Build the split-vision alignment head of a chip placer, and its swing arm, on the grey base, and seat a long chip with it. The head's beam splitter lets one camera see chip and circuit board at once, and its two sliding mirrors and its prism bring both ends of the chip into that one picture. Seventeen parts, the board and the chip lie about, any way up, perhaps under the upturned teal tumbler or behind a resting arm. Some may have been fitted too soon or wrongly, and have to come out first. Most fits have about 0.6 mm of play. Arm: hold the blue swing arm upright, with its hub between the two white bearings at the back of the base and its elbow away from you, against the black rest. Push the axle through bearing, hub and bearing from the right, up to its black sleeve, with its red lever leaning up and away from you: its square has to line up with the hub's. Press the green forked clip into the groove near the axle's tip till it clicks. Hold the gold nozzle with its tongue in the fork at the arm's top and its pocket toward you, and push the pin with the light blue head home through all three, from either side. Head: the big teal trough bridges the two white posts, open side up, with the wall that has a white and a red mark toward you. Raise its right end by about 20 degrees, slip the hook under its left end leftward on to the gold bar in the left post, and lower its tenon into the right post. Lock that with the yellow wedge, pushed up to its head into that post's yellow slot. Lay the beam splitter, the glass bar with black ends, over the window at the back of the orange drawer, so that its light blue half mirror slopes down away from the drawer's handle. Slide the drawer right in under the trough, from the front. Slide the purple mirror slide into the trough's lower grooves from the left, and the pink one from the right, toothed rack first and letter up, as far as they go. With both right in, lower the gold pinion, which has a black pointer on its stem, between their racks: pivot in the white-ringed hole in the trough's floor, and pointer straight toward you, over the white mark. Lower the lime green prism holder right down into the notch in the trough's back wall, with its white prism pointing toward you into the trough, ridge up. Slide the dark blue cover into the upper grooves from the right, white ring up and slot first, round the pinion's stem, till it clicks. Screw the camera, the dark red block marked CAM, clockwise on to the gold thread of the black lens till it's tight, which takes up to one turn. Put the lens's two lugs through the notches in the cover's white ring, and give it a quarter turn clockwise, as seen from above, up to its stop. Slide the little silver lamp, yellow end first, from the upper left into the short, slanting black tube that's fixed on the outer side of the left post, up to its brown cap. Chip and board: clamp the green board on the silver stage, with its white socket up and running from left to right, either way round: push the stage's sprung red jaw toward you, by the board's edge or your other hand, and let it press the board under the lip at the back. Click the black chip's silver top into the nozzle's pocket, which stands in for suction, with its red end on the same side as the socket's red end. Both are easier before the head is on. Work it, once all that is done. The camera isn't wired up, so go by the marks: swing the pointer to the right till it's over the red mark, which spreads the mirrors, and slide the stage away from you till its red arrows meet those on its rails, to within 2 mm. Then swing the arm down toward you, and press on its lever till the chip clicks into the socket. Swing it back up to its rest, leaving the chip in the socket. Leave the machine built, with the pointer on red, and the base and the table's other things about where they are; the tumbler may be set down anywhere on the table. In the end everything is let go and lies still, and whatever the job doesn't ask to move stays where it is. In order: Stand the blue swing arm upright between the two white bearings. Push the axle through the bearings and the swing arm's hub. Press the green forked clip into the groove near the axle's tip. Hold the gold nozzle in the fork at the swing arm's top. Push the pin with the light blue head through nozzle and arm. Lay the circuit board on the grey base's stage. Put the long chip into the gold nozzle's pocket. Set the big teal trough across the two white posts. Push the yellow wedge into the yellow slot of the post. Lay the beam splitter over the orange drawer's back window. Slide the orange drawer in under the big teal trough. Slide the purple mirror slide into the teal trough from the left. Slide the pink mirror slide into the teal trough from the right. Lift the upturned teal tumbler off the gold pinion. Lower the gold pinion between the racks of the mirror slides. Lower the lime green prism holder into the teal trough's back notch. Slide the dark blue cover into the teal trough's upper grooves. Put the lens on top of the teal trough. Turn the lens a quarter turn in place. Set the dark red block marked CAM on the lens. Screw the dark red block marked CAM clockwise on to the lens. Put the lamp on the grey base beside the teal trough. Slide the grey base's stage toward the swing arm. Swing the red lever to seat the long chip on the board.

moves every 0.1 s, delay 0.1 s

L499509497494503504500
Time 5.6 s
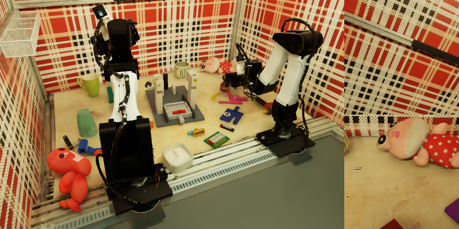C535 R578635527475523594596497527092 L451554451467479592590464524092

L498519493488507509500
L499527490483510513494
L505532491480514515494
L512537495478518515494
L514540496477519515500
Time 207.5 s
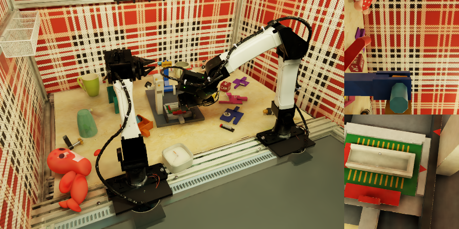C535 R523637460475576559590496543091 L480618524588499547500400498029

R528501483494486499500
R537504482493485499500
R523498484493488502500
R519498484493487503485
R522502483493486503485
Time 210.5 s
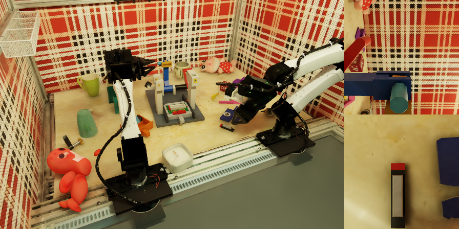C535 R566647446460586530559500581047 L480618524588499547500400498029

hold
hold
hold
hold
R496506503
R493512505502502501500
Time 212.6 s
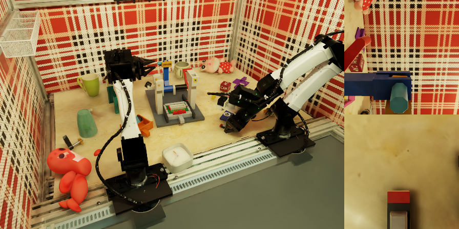C535 R561660449460587531559499581047 L480618524588499547500400498029

R497499502
R498500502
R498500502
R498500501
hold
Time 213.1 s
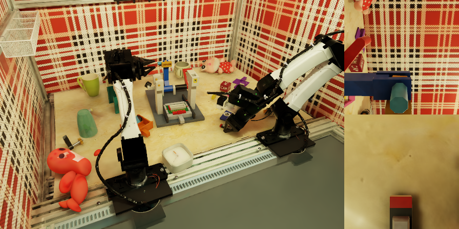C535 R560660450460586531559499581047 L480618524588499547500400498029

hold
hold
hold
hold
R500500500500500500460
R500500500500500500460
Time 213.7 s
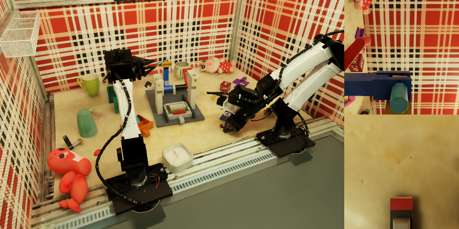C535 R560660450459586531559499581037 L480618524588499547500400498029

R500500500500500500474
R500500500500500500488
R500500500500500500488
R500500500500500500488
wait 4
R498486501499500500490 L492487488505497505507
R496473501497500501490 L483473476511493510507
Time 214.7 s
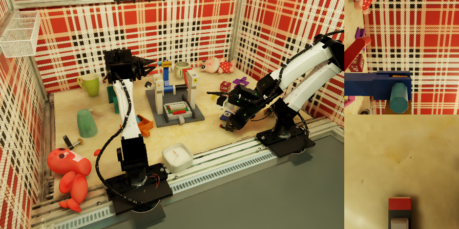C535 R560660450460586530559499581013 L480619524588500547501400498032

R488458503490501504490 L482459463516491514511
R481450503484500507490 L479441458522489517507
R480451503479499506490 L493439456525489519511
R480454498476497506490 L508450455523490519508
R481460493476495505490 L519467459519491517511
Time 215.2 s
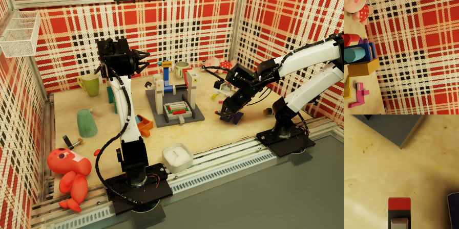C535 R553643455453585521564516575013 L475604509583503556517403481047

R481464490477494505490 L522477464517491516507
R485470489480494504490 L521482472514492514500
R484468490480495505490 L521483473514491513507
R483465492480496506490 L521481473514490513507
R483466494481497507490 L521482473514491512505
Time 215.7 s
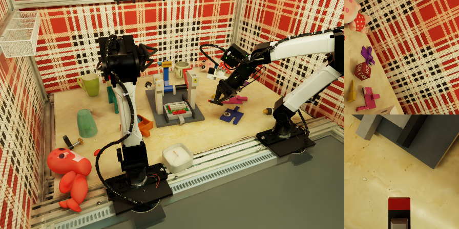C535 R545630456446584501562539569013 L484596495577505564534413466060

R483464494481497507490 L522479472515491513508
R483464493480497507490 L521480472515490513508
R483464493481497507490 L519483473513490512500
R482463493480498507490 L519483473513490512507
R483462493479498507490 L518483473513489512507
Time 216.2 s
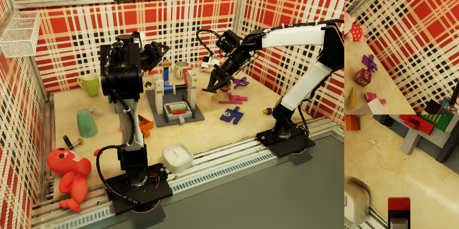C535 R537617459438577484557558558013 L495587481571503571550427453072

R483463494480499507490 L517487475512489511500
R483462494479499507490 L517487473512489512500
R483461493478499507490 L517487473513488512500
R484462494479499507490 L515490475511488512500
R483461495479500507490 L515493473512488512500
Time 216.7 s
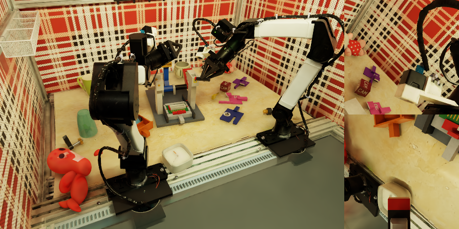C535 R529604461431566470551574544013 L506580468565498576562443446075

R484461494479500507490 L513497475511487512500
R484462495479499506490 L512502476510487511500
R490471494483499505490 L504502486507488509500
R492475494485499504490 L497508491506488508500
R494478493486499503490 L495513494505490507500
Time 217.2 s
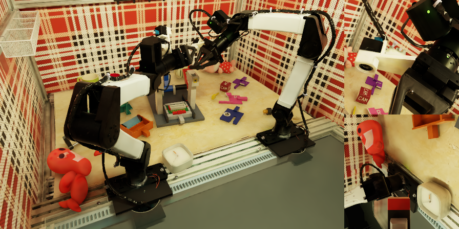C535 R524595462427555461547583530013 L514578458560495579570457443075

R492476495488499504490 L497516492505491507500
R492478496489499504490 L499509491506493505500
R494481496490499503490 L498501492508494504500
R494482497491499503490 L497498493508495503500
R495483498492499503490 L497497493508495502500
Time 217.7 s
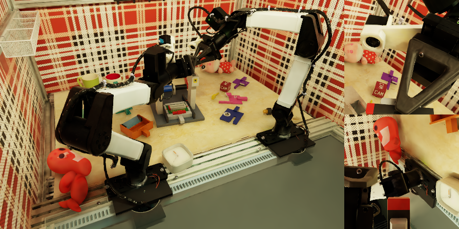C535 R521590462425549456544587521013 L514585456555497583577465448075

R495483498493499503490 L499498492507496502500
R495483498493499504490 L499498492507496502500
R496485497494499503490 L498497494506496501500
R497487497495499503490 L496495496505497500500
R497488498496498503490 L496494498504497500500
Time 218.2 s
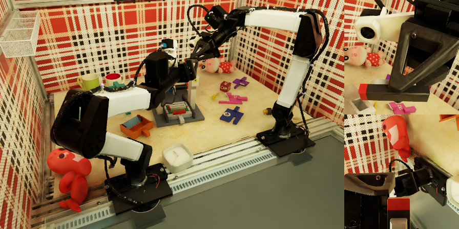C535 R520587462424546454544589516013 L515587453553495585580470448075

R497489498497498503490 L496493498504498500500
R498490498498498503490 L497494498504499500500
R499491497498498503490 L497494497503499499500
R499492497498499502490 L498495498
R500495498 L498497499
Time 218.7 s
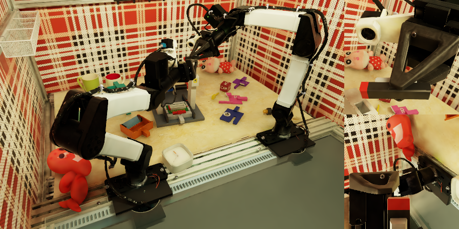C535 R520585462424543452542590515013 L514585453552493585581471449075

R500497499
hold
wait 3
L501501506498500501500
L502502513496499502500
L507501518497500502500
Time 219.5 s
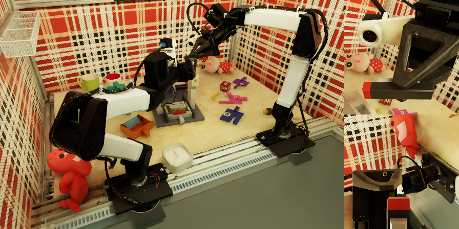C535 R519584461423542452541590514013 L514585453551492585581471449075

L511496521
L508492515
L506486513
L505479511504500498500
L507479513504500498500
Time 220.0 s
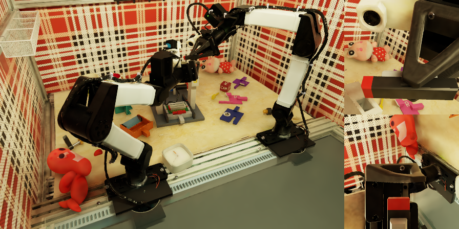C535 R519584461423542452541590514013 L518590459551500586582471451075

L507483511503501498500
L506486509503501498500
L505485509503500498500
L506485510503500498500
L506484510504500498500
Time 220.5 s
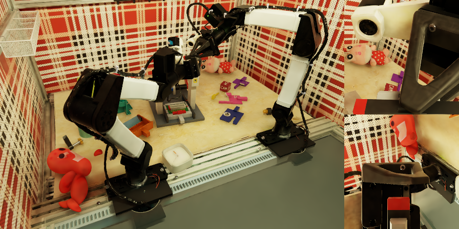C535 R519584461423542452541590514013 L520589463551499586582471451075

L504485509503500498500
L503485507503500498500
L502485505503500498500
L501485504503500498500
L501487503503500499500
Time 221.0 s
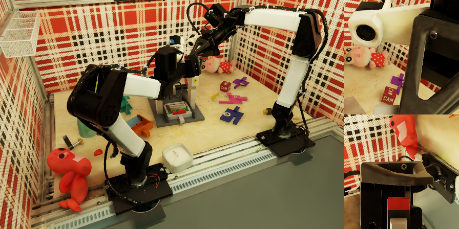C535 R519584461423542452541590514013 L521588464551498586582471450075

L501487503
L502487503
L501489503
L501495502
hold
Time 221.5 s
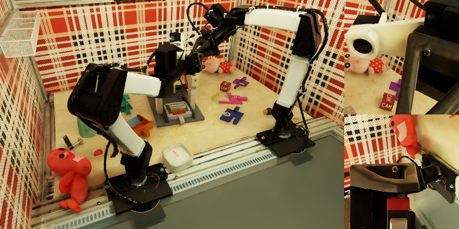C535 R519584461423542452541590514013 L521585465551496586581471450075

hold
L500501500500500500460
L500500500500500500460
L500500499500500500460
L500500499500500500460
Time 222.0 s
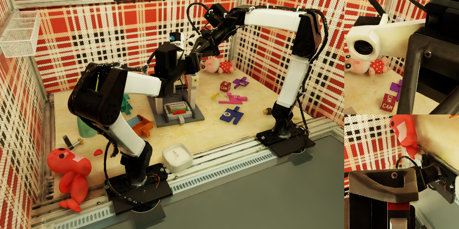C535 R519584461423542452541590514013 L521585465551496586582471450063

L500500500500500500460
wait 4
R500500500500500500514
R500500500500500500512
R500500500500500500510
hold
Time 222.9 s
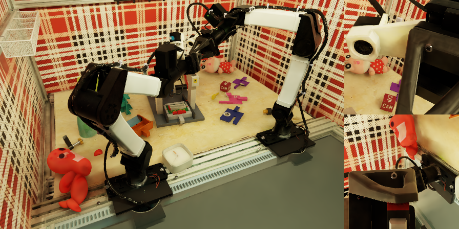C535 R519585461423543452541590514024 L521585465551496586582471450063

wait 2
R506497504
R512493508
R523487514
R531484516
R521498521496498500500
R508516525494497500500
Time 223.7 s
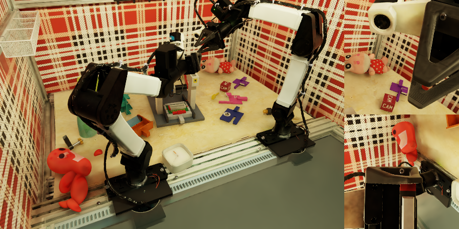C535 R526578468420543457539590517024 L521585465551496586582471450063

R497530528492496501500
R495525521492497501500
R495519522494498503500
R494515524495498505500
R491519532495499506500
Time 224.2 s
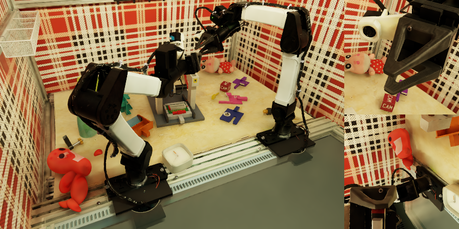C535 R526586480420541456539591514024 L521585465551496586582471450063

R492517526495499505500
R492518526495499505500 L493500513498496501490
R492515528496499507500 L486500527497492503490
R490517535496499507500 L481501538495489505490
R492517528495499506500 L483505532495490505490
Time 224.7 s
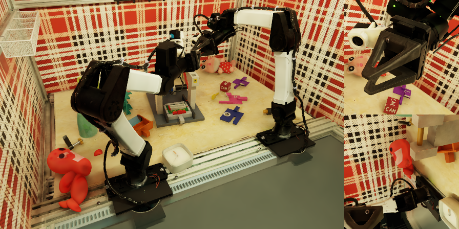C535 R523594493418536456535593511024 L519583472547497588584472454063

R492518527495499506500 L482508531494490505490
R493517527494500506500 L481509533494489506490
R491519535495500507500 L477508540493487507490
R494517528494500505500 L482508530494489506490
R493519528494500505500 L482510530493489506490
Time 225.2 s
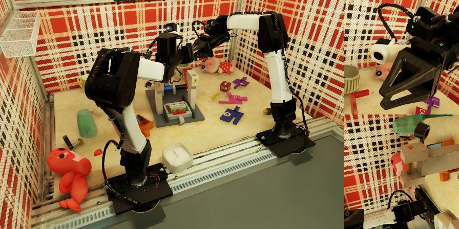C535 R520600505416532457531595510024 L514583484536502593590475465063

R493519527493500505500 L480510532493488506490
R492521533493500506500 L476509541493486506490
R495520525492500505500 L480511531493489505490
R496522525491501504500 L480515529493489506490
R495521525491501504500 L479517530493488506490
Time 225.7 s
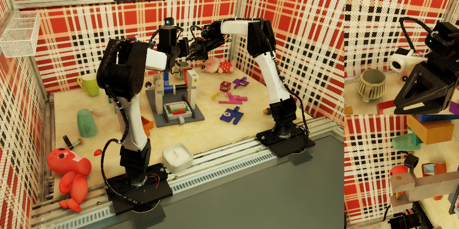C535 R517608518413528458526596509024 L508584497523509597596480479063

R492522533492501506500 L476518538493486507490
R495520525491500504500 L480517530493489505490
R500517512490500502500 L481527525492488506490
R503510500490499501500 L482534522493487506490
R502504495491499501500 L481541526493485507490
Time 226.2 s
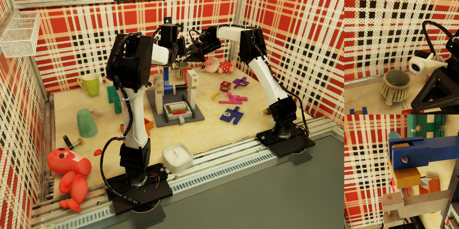C535 R515612528412524460523597509024 L503588508510514598598485492063

R502504496492499501500 L484548522492485507490
R502505497492499501500 L486547515494485506490
R501506497493499501500 L490542510496485506490
R501507498494500501500 L492527506499488504490
R501507499495500500500 L494528505498489504490
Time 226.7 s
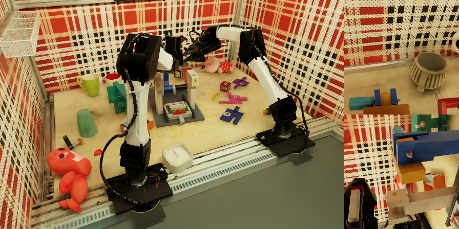C535 R515612527412521458521598505024 L498607516491524597599494510063

R501505500497500500500 L493527504498489504490
L492529505498490504490
L494528505498491504490
L495523504498492503490
L496514502499494502490
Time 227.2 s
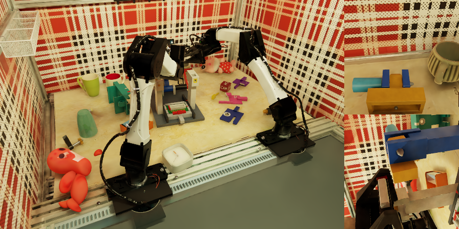C535 R516613527412520457521598502024 L497615517482525595598499519063

L496508504500495501490
L495505506500496501490
L495506509500497500490
L494509509
L494511508
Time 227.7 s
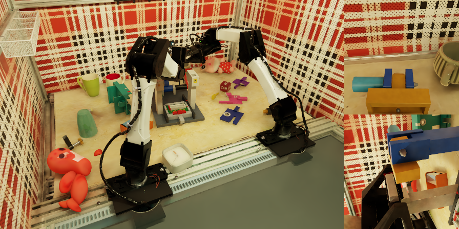C535 R515613527412520457521598503024 L497616519479524595597499522063

L494511507499498501490
L493510506
L494508504
L495507503
L496506502
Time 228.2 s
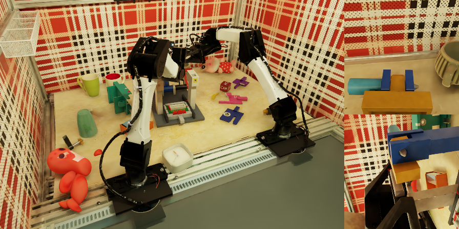C535 R515613527412520457521598503024 L496618521478524594597500523063

L496506502
L496507502
L496507502
L496505501
L498502500
hold
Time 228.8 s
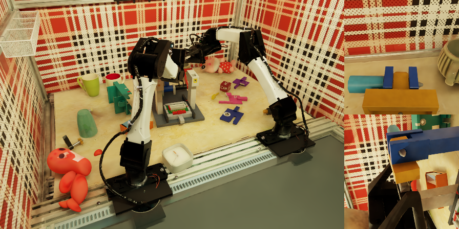C535 R515613527412520457521598502024 L495620521477525594597501524063

hold
hold
L499500501499500499490
L499502503498500499490
L498503504497500499490
L498508504496500499490
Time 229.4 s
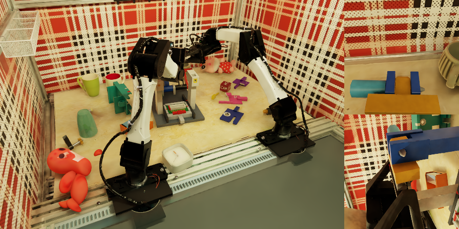C535 R515613527412520457521598502024 L495618522476524594597500524063

L499511502495500499490
L500513500495500499490
L501511499496501500490
L501509499496501500490
L501508499497501500490
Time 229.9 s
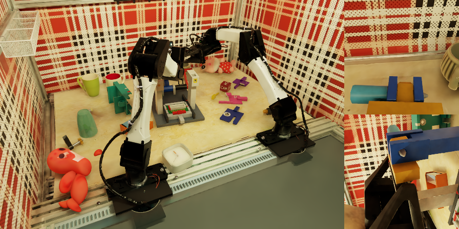C535 R515613527412520457521598502024 L494619523476526594597500525063

L501508499497501499490
L501507499
L501505499
L501503500
L501502500
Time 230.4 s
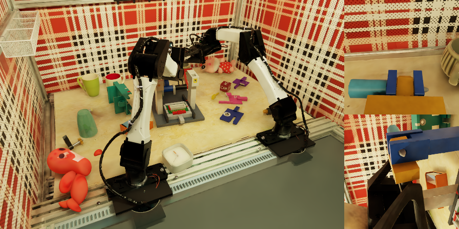C535 R515613527412520457521598502024 L495621523476528593597501524063

hold
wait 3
L501498500502500500490
L501497499504501500490
L501497499504501500490
L501499499504501501490
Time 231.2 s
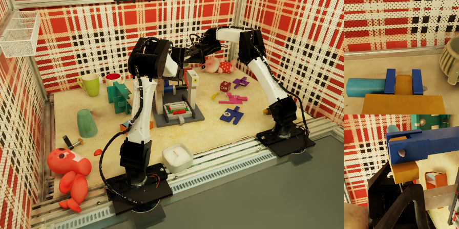C535 R515613527412520457521598503024 L495620523477527594597499524063

L500502498
L500505497
L500505497
L500506497
L500505497
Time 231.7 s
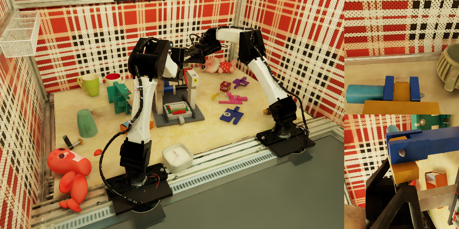C535 R515613527412520457521598503024 L495619523477525594597498524063

L500503498
hold
hold
hold
hold
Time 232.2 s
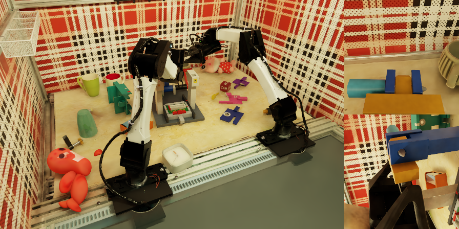C535 R515613527412520457521598503024 L495620523477524594597500523063

hold
L501500500
L500500501
hold
L500500502
L500500502
L500500503
L500499503
L499497504
L499496504
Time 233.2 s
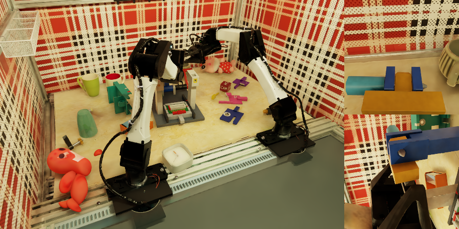C535 R515613527412520457521598503024 L495621523477525594597500523063

L499495504
L499495505
L499495505
L498495505
L498496504
L498497503
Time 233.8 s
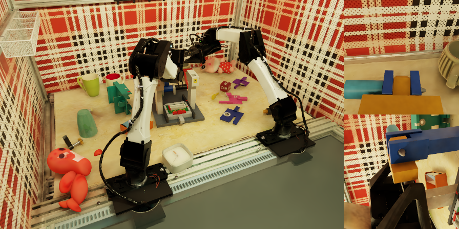C535 R515613527412520457521598503024 L495621524477525594597500523063

L498497503
L498497504
L497497505
L497497505
L497497506
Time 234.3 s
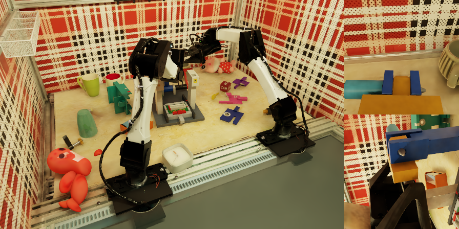C535 R515613527412520457521598503024 L495621524477525594597500523063

L496495507
L495494507502499499490
L495494507
L495494507
L495494507502499498490
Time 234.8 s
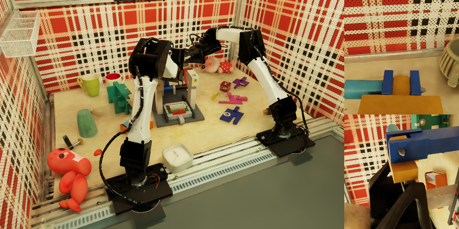C535 R515613527412520457521598503024 L495621524477526594597501524063

L495494507502499498490
L495494507503499498490
L495494507503500498490
L495494507503500498490
L495494507503500498490
L495494507503500498490
L495494507503500498490
L495494507503500498490
L495494507503500498490
L495494507503500498490
L497494505503500498490
L499495502503500498490
L501495500503501498490
L501495500503500498490
L502496498503501498490
L502497495503501499490
L503497494503501499490
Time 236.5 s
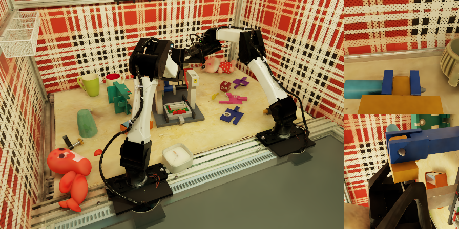C535 R515613527412520457521598503024 L495621524476526594597501524063

L503497494
L503495495
L502495496
L502495496
L502495495
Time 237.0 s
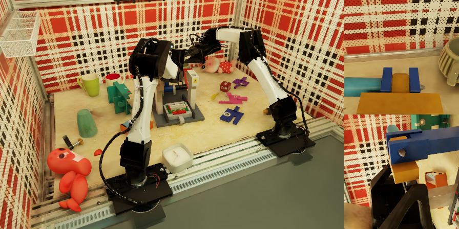C535 R515613527412520457521598503024 L495621523477526594597501523063

L502495495
L502495496
L501491498
L501489499
L500490499
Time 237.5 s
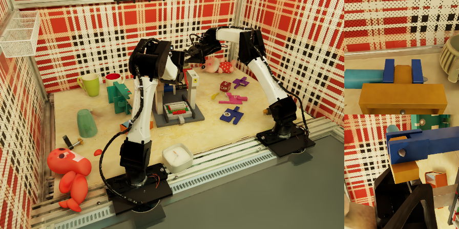C535 R515613527412520457521598503024 L495623523477526594597501523063

L500492499
L500497499
hold
L500504500
L500503500
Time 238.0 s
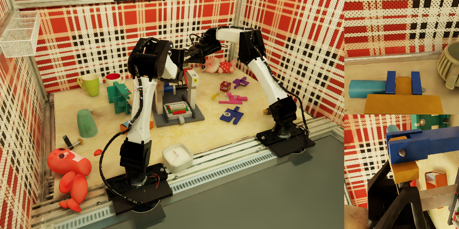C535 R515613527412520457521598503024 L495620522478524594597499523063

L500503500
L500502500
L500502500
L500502500
L500502500
L500502500
L498502501
L496502503499499500490
L496502503
L498501503
L499501504
L499501504
L499500505
L499500505
